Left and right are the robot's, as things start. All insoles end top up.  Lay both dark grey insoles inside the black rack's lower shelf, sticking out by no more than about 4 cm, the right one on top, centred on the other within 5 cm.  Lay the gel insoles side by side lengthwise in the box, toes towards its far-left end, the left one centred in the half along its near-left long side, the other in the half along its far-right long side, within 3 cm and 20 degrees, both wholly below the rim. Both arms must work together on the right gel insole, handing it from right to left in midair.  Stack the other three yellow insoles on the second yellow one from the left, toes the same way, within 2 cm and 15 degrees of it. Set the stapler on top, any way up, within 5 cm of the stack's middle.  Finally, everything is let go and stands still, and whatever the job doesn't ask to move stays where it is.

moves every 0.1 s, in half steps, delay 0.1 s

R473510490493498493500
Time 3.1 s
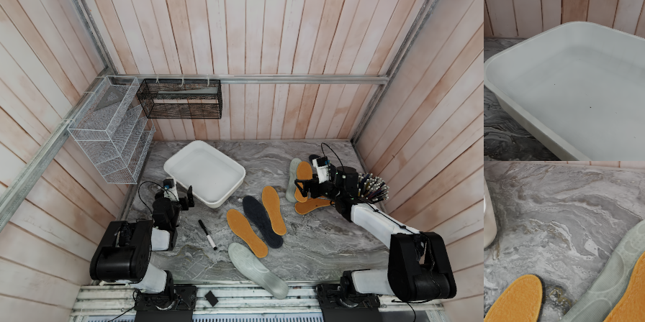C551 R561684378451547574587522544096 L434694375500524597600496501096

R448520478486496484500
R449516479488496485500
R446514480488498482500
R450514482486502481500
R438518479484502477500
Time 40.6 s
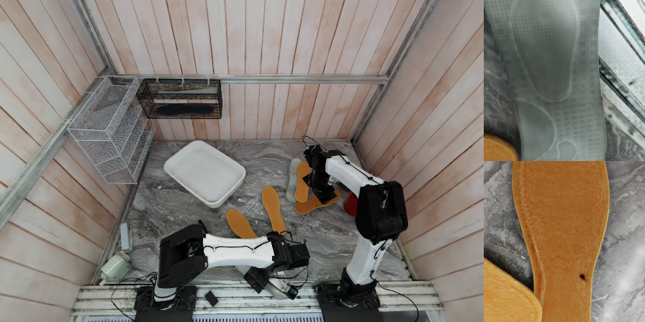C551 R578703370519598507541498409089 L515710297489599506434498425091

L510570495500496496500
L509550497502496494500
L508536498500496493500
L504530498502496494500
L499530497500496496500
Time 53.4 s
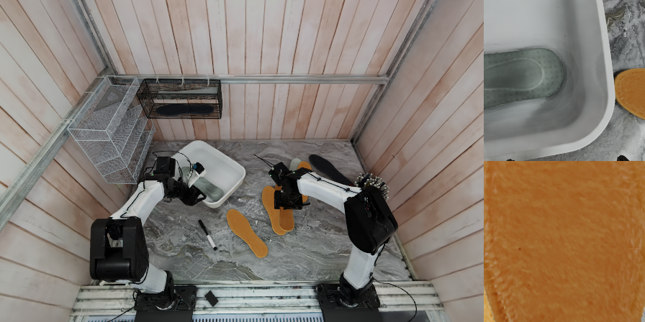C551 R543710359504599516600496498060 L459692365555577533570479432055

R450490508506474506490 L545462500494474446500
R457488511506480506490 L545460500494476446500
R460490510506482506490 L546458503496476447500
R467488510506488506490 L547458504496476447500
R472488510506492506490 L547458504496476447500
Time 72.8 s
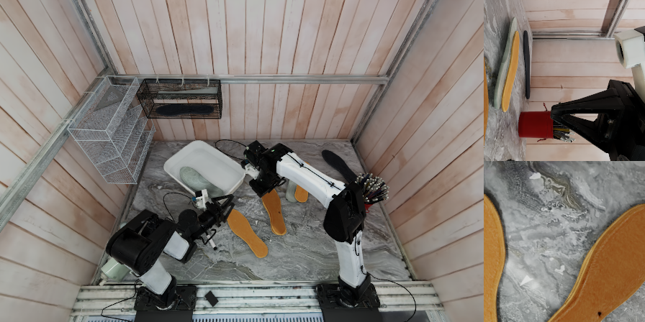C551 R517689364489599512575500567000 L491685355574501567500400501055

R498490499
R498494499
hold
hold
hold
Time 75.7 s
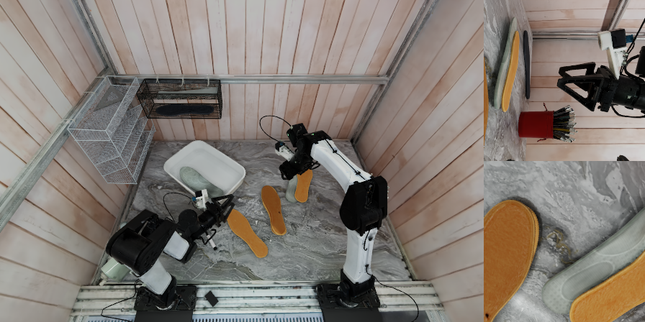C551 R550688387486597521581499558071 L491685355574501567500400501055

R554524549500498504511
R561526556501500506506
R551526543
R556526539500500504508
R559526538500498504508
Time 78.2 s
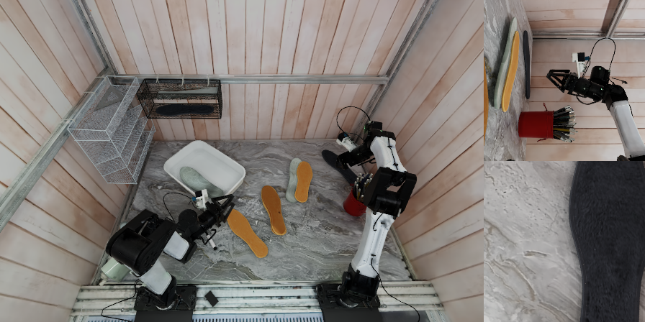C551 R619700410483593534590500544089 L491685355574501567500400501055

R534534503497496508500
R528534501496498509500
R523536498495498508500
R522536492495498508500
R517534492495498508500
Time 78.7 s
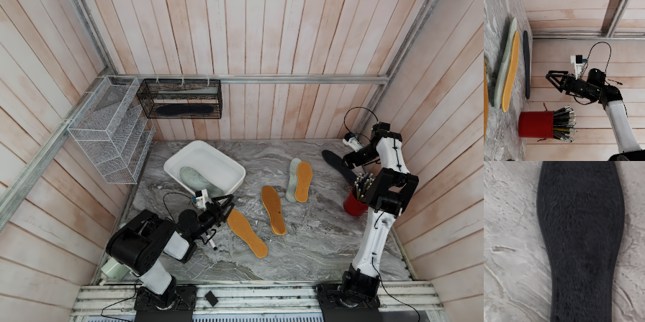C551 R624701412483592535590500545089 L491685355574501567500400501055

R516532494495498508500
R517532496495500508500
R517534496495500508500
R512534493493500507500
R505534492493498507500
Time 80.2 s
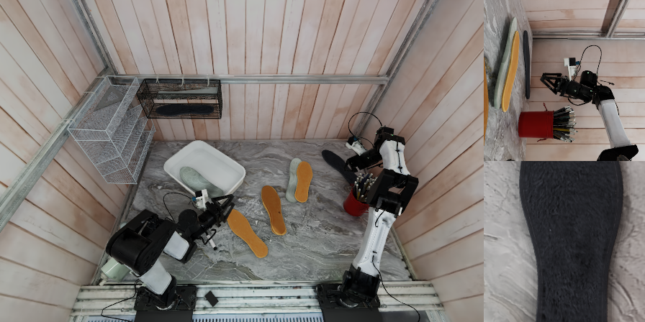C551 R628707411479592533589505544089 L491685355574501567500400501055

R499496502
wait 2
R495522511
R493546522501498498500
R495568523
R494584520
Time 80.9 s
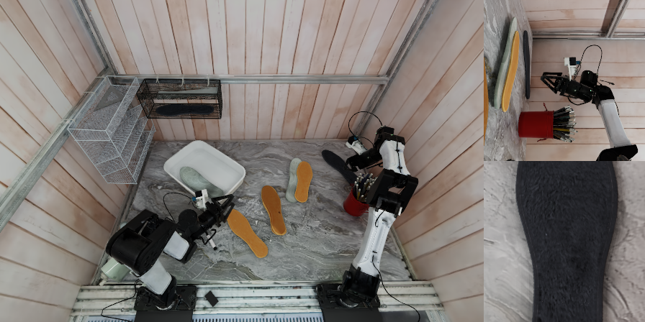C551 R629709413479592534589504545089 L491685355574501567500400501055

R492570512
R495556511
R498546511
R499536509
R497538505
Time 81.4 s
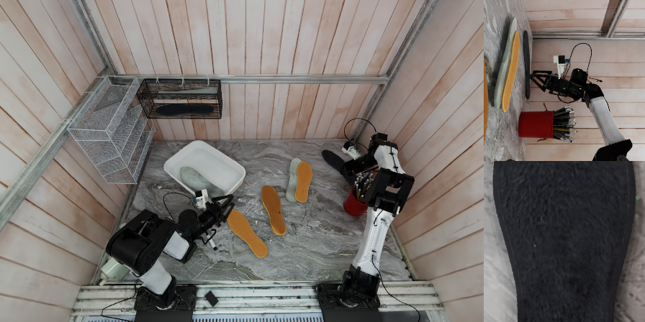C551 R628718413479592533589505545089 L491685355574501567500400501055

R497536505
R494540501
R494540498
R496536500
R495536497
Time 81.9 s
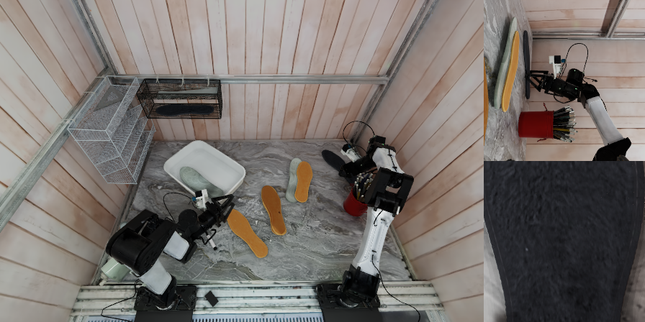C551 R628721414479591535589503545089 L491685355574501567500400501055

R492542490
R490546486
R491544485492500502500
R491544485492500502500
R489544484491500503500
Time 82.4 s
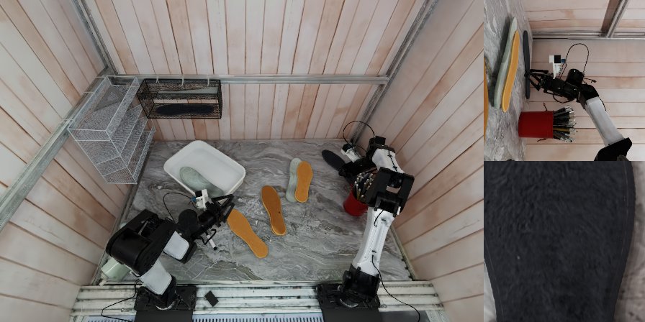C551 R628722415480591537589501545089 L491685355574501567500400501055

R489544484491502503500
R489544481489502502500
R489544481489502502500
R490544479489500502500
R490544479488500504500
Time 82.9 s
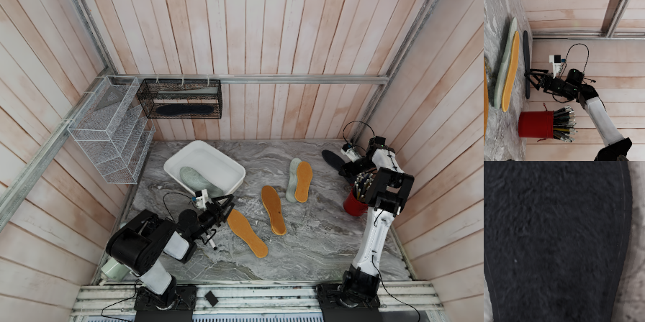C551 R629722416480590538589500546089 L491685355574501567500400501055

R488544478488502504500
R488542478488502504500
R488542478488502504460
R488544478486500503460
R489544476486502503460
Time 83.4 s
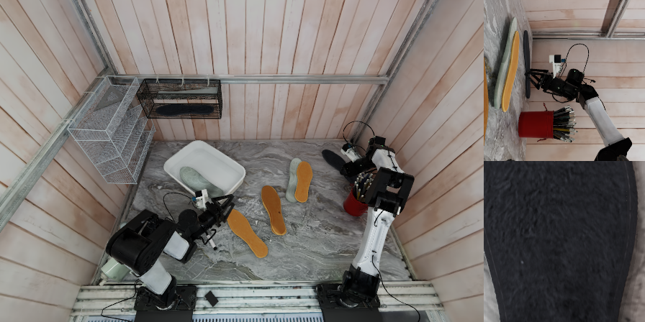C551 R628722416480590539589500546066 L491685355574501567500400501055

R491542477484502502460
R491542477486502503460
R491542477487502501460
R490514482487502501490
R490486486486502503490
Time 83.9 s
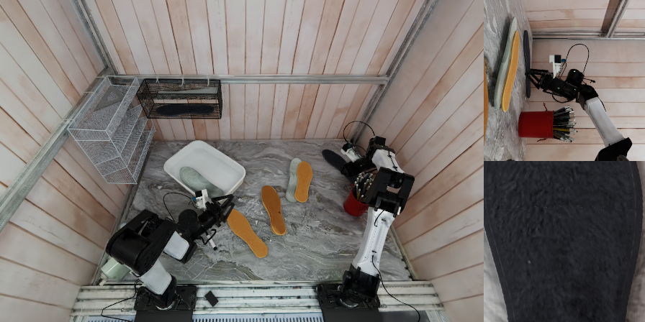C551 R628722416480590540589500546061 L491685355574501567500400501055

R473446487484502502490
R456410491487502501490
R432408492493500500490
R419414496
R417416496
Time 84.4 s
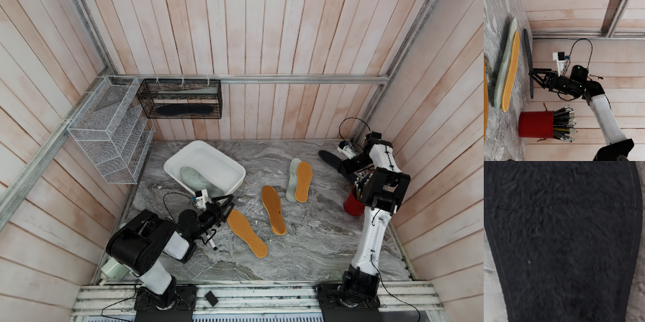C551 R621717414477593530588507547061 L491685355574501567500400501055

R444414502510504495490
R451412502516504494490
R451416495517504492490
R440420490517502492490
R455420504522502492490
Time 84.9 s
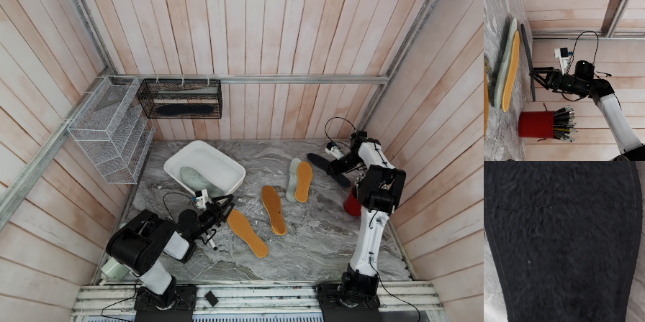C551 R604713406476594523587511548061 L491685355574501567500400501055

R449420505523500494490
R448424500523500494490
R441426488520500494490
R453426498520500494490
R450426501522500495490
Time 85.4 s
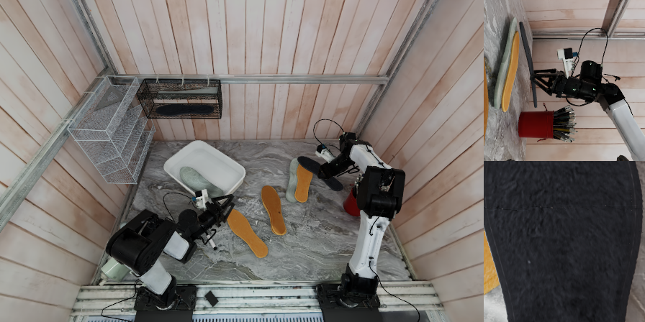C551 R592710401476594523586510551061 L491685355574501567500400501055

R447428497522500495490
R439430484522500495490
R447430497522500495490
R446428499523500498490
R446430499523502498490
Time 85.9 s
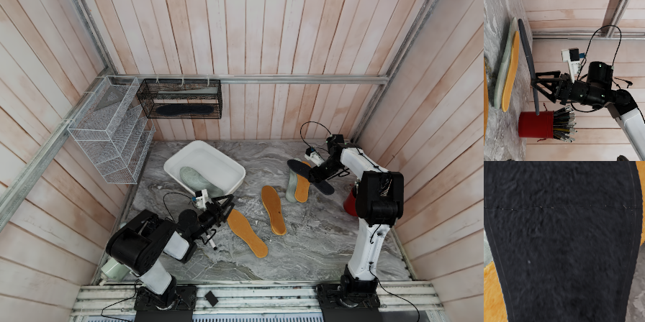C551 R579706394476594523583508555061 L491685355574501567500400501055

R438434486520502499490
R447436494520502499490
R446434496522500500490
R445436493522502500490
R436436485520502499490
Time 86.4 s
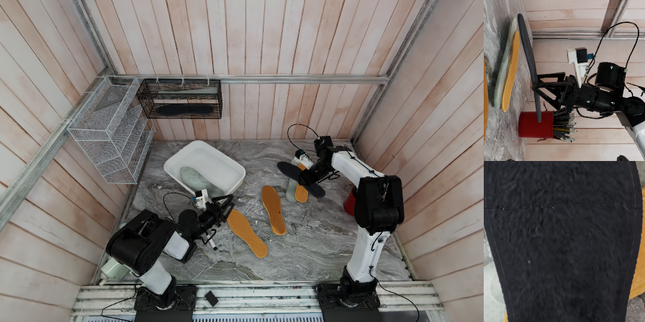C551 R567704387476594523582507558061 L491685355574501567500400501055

R445436493520502499490
R444434495522502500490
R445438493521502501490
R437438483519502500490
R445440493519502503490
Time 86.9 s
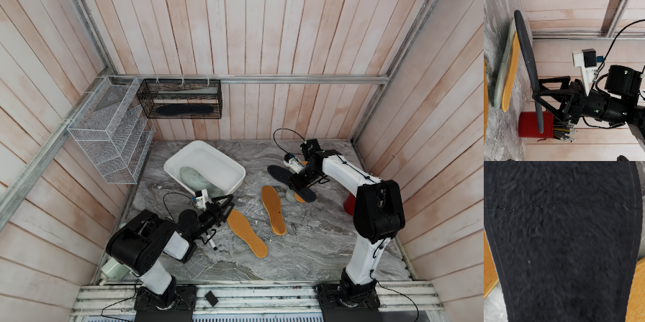C551 R553700380477595522579505561061 L491685355574501567500400501055

R442438491519502503490
R442440486519504503490
R434438481518502502490
R442440486518502505490
R444438487518502505490
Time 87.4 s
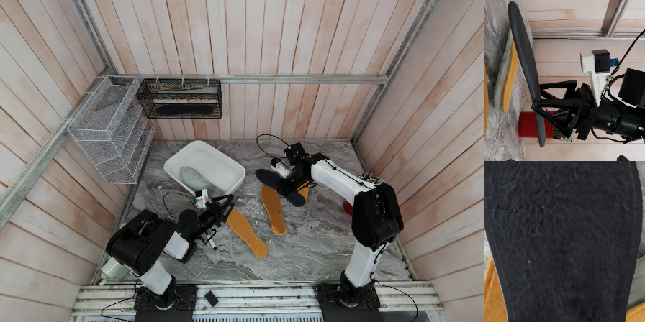C551 R541698373477595523576503564061 L491685355574501567500400501055

R442438486517504504490
R435434482517504504490
R442434486517502506490
R448430495519504508490
R457432503518506509490
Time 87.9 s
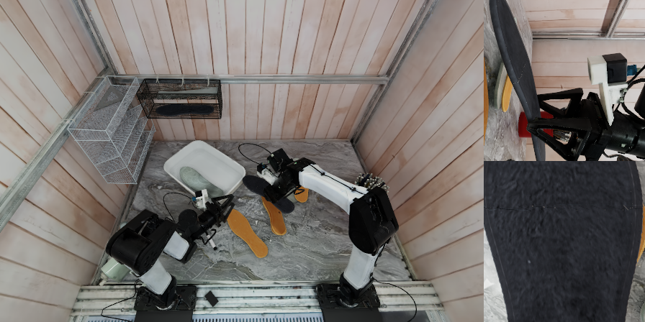C551 R528697365477595521574503568061 L491685355574501567500400501055

R460430507519506508490
R460432507518504509490
R467438507518504509490
R475444510516506508490
R478446512516506508490
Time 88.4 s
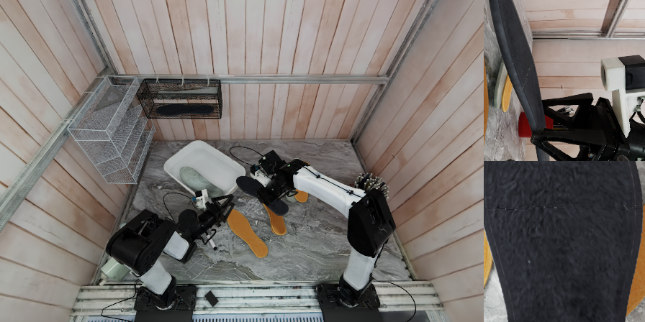C551 R522694362477595522573502568061 L491685355574501567500400501055

R475446513516504508490
R474444514516504508490
R474446514516504508490
R479448515516504508490
R485454516515504507490
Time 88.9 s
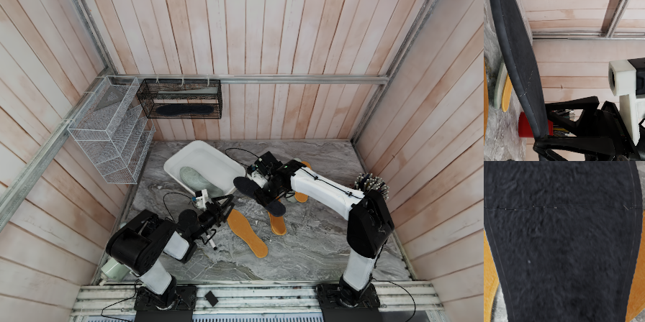C551 R519693361477595523573501568061 L491685355574501567500400501055

R490456520515504507490
R490454522513504509490
R490454522515504510490
R490454522515504510490
R491458521513504509490
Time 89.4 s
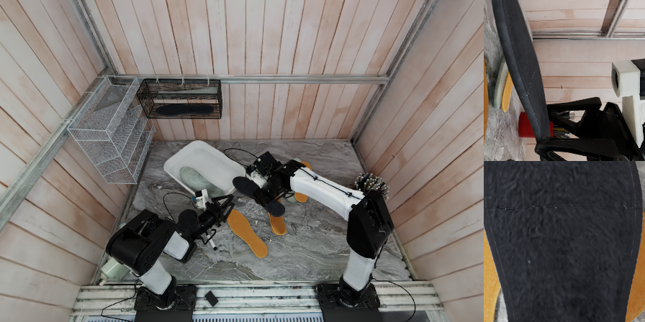C551 R519692361477594523573501568061 L491685355574501567500400501055

R492464516512504508490
R494470513510502507490
R496480507507500504490
R498492503
hold
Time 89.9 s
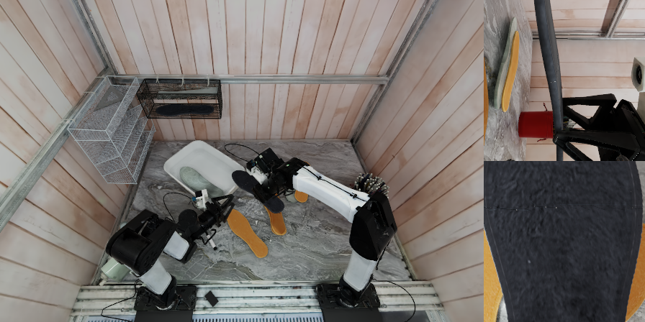C551 R518687363474592529574500567061 L491685355574501567500400501055

hold
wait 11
L521504519
L543506540
L545506541
L548504550
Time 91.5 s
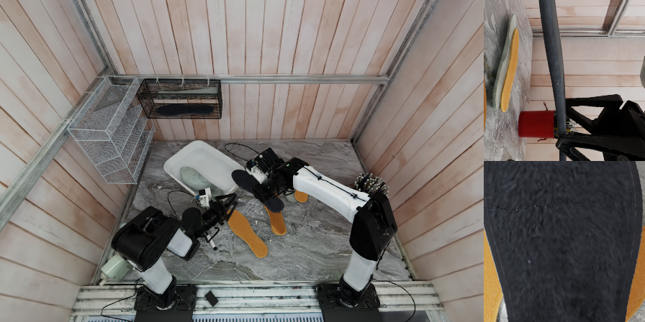C551 R518687363474592529574500567061 L495685357575501566500400501055

L549506553499498502500
L542510549
L537514543495498504500
L531520537492496505500
L525520528492496505500
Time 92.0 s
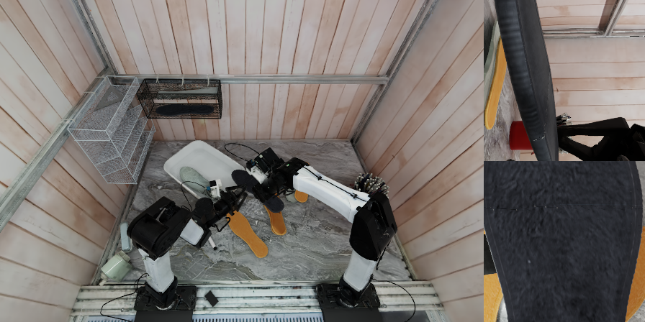C551 R518687363474592529574500567061 L504684366575498566499400499055

L514518519495498504500
L502520511495496504460
L500518507495498504460
L500516507496498502464
R501504498 L501502506500498500484
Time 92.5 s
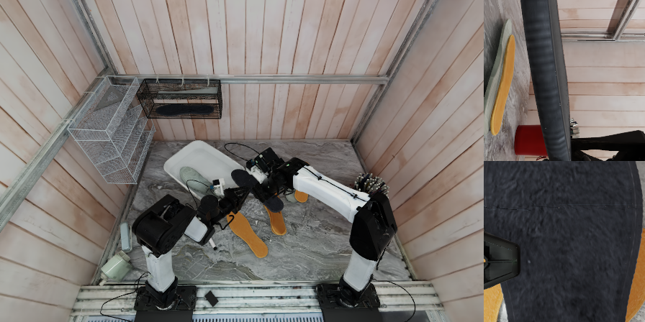C551 R517687364473592530574500567061 L506687368574503567501400503006

R502504497 L502492504504500498495
R502504497 L502494504504500500495
R502504497 L502494504504500500495
R502504497499500497524 L502494504
R502504497499500497524 L501494503
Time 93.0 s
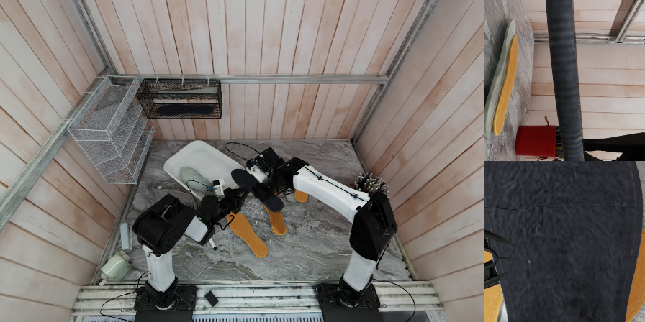C551 R517687364473592530574500567062 L506687368574503567500400503005

R500504496498500499522 L502494501
R499504497
L498506496
L498506496
L498506496
R500478500 L499506497
R500456500 L499506497
R510434507497508501500 L499504497
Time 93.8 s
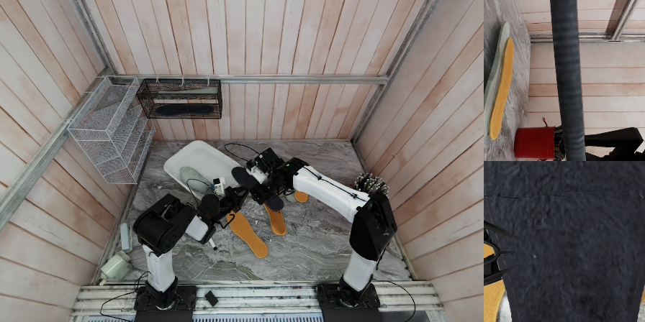C551 R518686363475592529574500567084 L506685369574501567501400500005

R519420515499514502500 L498504496
R544452521494524501500 L475500479
R564492522489534498500 L450492463
R560512517488530497500 L454484468
R552518515491528499500 L449456498504492498496
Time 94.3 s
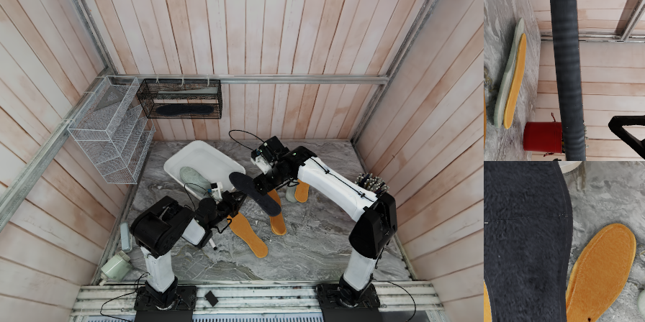C551 R522677367476592530580501560084 L502689365574505567503400505005

R546522513491526499500 L445446522502488497496
R548526517493528500500 L431450529497482501496
R536510518496522502500 L448474521493488503496
R536512521498524503500 L453486525488488504496
R535512523498524503500 L452490533484486506496
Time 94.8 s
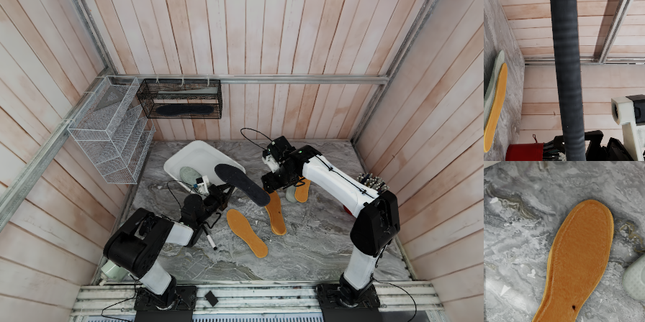C551 R531682369482594528588503547084 L491678369566501575500400502005

R541518524496528502500 L440476549485480505496
R535512523499524502500 L454466542492486505496
R534514524499524502500 L455466544492484505496
R537518524499524502500 L447472545490482505496
R542522527498528503500 L437464552490478505496
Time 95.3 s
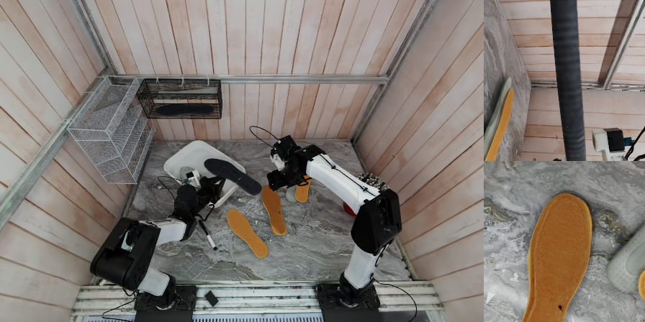C551 R536685371485595527593504537084 L481674376558507581502400507005

R537518524499524502500 L450464541492482505496
R536516526499524502500 L447462542492482505496
R536516526499524502500 L443464544491480503496
R542522527496528502500 L430458553490476505496
R537518524497524501500 L445460541495480504496
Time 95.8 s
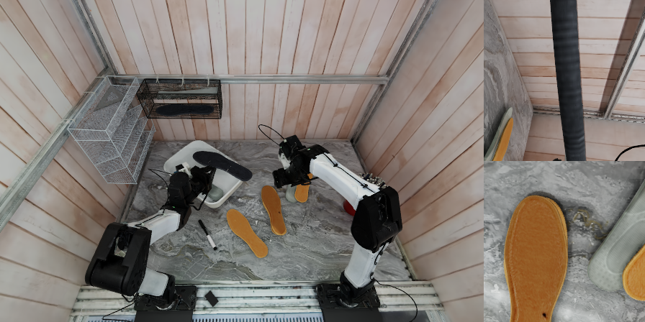C551 R543688375488596526597505524084 L471669385548512587502401513005

R537518524497524501500 L444458538494480506496
R538518522499524502500 L441460540492480505496
R543520525499528502500 L427450550492476505496
R538518522499524502500 L441454540495480504496
R537518524497524501500 L443464540491480506496
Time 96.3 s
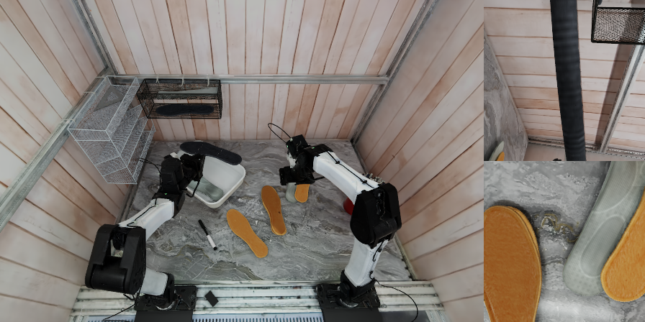C551 R550692378492597525599506510084 L460661393536515592501401515005

R538520522497524501500 L441476543487478506496
R545522527497528501500 L429470551487474506496
R539514525499524502500 L438476541490478505496
R539512525500524500500 L437476538488478507496
R538512527500524500500 L436476540487478506496
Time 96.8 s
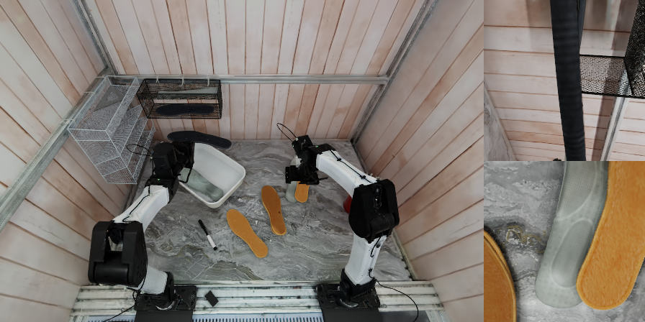C551 R557697381495598521600506497084 L450654402524518595500402519005

R541512529500526500500 L429470547488476507496
R536508528502524501500 L438472536491480506496
R534502529503522502500 L445480529490482505496
R528496527504520500500 L453486525490484505496
R526496526504518500500 L455484526490484505496
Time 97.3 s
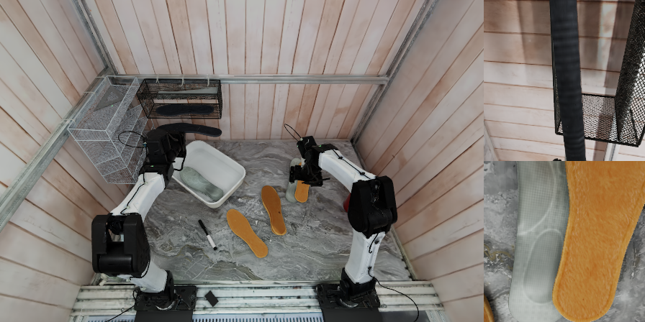C551 R563701383497598518599506485084 L441648410513522597499403523005

R524498525504516500500 L458484521492486505496
R524498522503514499500 L463484517494488506496
R519496522504514500500 L467488514494490506496
R517494521504512500500 L471488512495490504496
R517492518504512500500 L471488512495490504496
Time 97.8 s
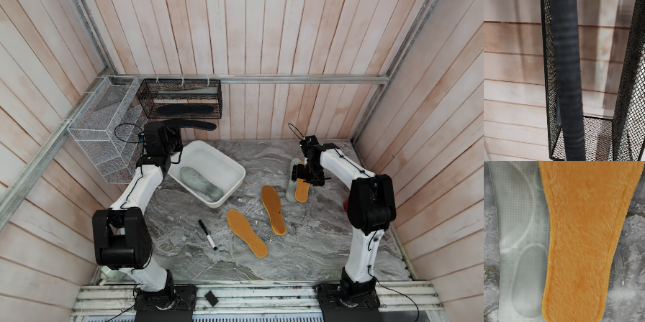C551 R566703385498598518598506479084 L436646414506525597499403525005

R517494518503510499500 L472486510495490504496
R519494519503510499500 L469484511495492504496
R515494517503510499500 L474486507498492503496
R513492513503508499500 L478490505498494503496
R511490512503506499500 L484494502498496503496
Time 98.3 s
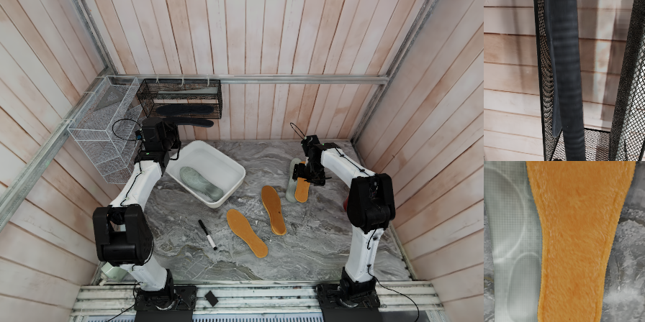C551 R567704386499598518597506476084 L433645415503527596499404527005

R510490511503506499500 L487494501
R510490511503506499500 L487492501
R511492509503506499500 L487492501
R510492507 L487492501
R508496503 L492494502
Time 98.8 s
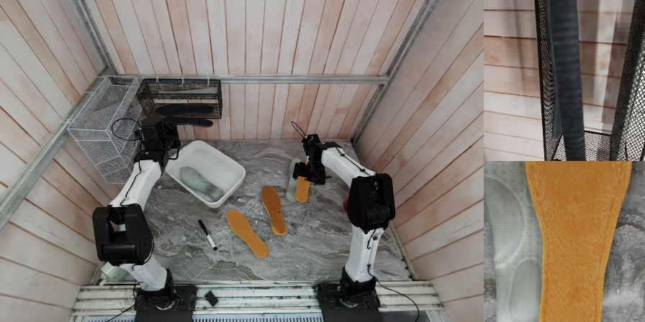C551 R568703387499598519596506474084 L432645416502527596499404527005

L496498500
hold
hold
hold
hold
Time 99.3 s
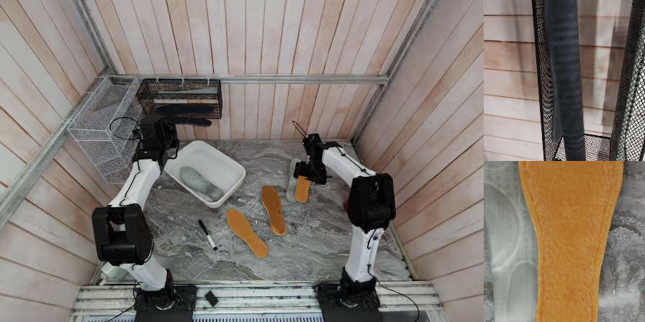C551 R569703388499598519596506473084 L431644416501528596500404528005

hold
R503526514 L499502531
R506552528 L500504559
R508552529 L501506558
R504558527 L501512560
R501552524506498502500 L503508566
R499550521506498502500 L503498569
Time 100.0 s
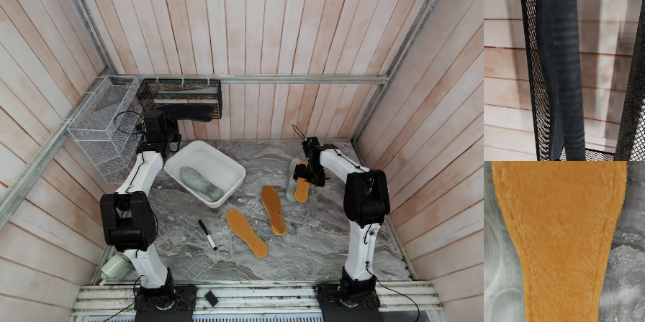C551 R570711391500599517596505471084 L431646426501528596500404528005

R498556511 L504506574
R500554504 L505516573
R499544502 L507514566
R499538502 L508522562
R500534500 L507528559
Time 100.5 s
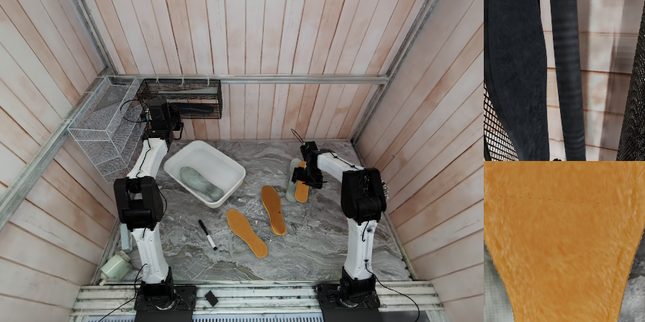C551 R570718392500598518595505471084 L430646442500526597500403526005

R499534497 L509532549
R500536493 L509540534
R498538492 L509534515494500498496
R498538492 L509518508
R498534492 L509502504499500497520
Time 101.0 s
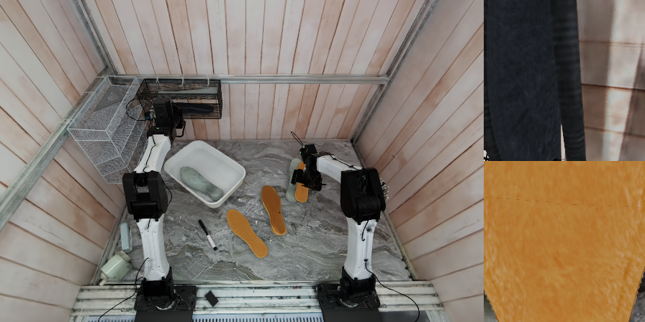C551 R570722392500598519595506471084 L429652450500529596500404529005

R500532493 L508496503501500498520
R500532493 L508500503501500498515
R500532493 L509502501
R500532493 L509504501
R498532492 L508504503
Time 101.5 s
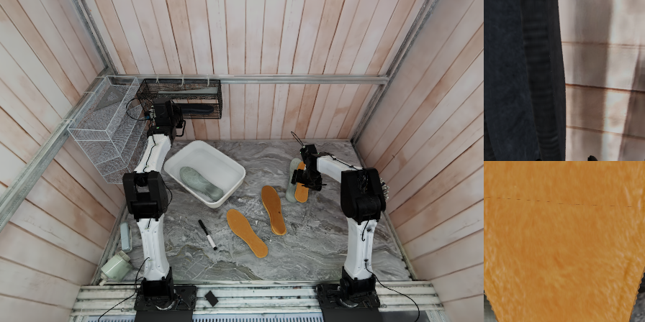C551 R570722392500598520595506471084 L429651450499528596500404528024

R498532492500496500460 L506504502
R500532493500496500460 L503504502
R503534488497496498460
R508534484494498494460
R509532482494498494460
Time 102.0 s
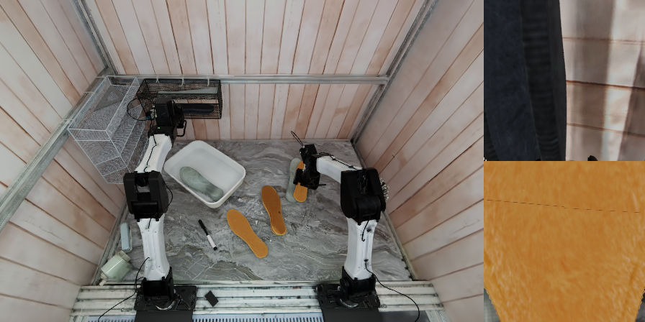C551 R569722393497598522595509471057 L430652450500528596499404528024

R511534483494498494460
R511532483494498494490 L500498478
R511532483494498494490 L500500460
R511532483494498494490 L501498429
R509534482494498494490 L500486405
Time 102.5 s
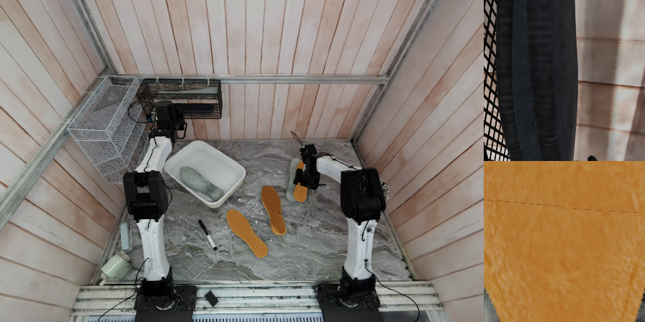C551 R569722393497598522595509471057 L430654448500527596499404527024

R511532483494498494490 L499488409
R510522485494498494490 L502482413
R509510487494498494490 L503468414507504500500
R509500489494498494490 L505462403509504501500
R509498489494498494490 L506454425512504500500
